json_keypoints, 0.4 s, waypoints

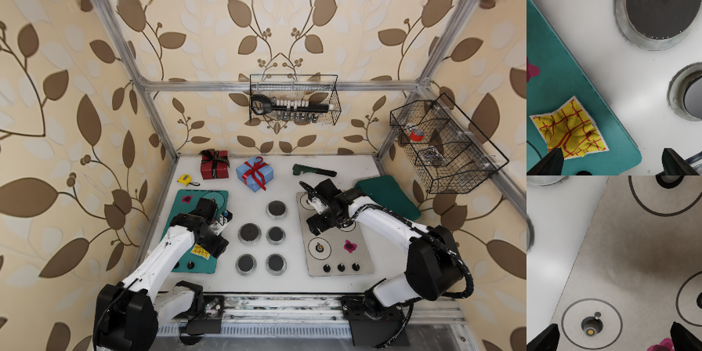R 269 -161 104, 18 9 -98, 46 -89 0, 93. L 194 248 100, 17 -10 -98, -59 -81 -2, 80. Camera -117 54 888, 63 1 -78, 1 -100 -1
{"right": {"points": [247.6, -172.0, 221.4, 242.4, -111.4, 103.5, 295.0, -211.6, 104.0]}, "left": {"points": [174.4, 259.2, 218.1, 165.1, 207.3, 99.3, 223.8, 288.2, 101.4]}}

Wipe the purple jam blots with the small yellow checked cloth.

{"right": {"points": [247.5, -172.0, 221.4, 242.2, -111.3, 103.5, 295.0, -211.7, 104.0]}, "left": {"points": [202.2, 327.2, 221.3, 186.3, 274.1, 103.7, 251.4, 349.9, 103.2]}}
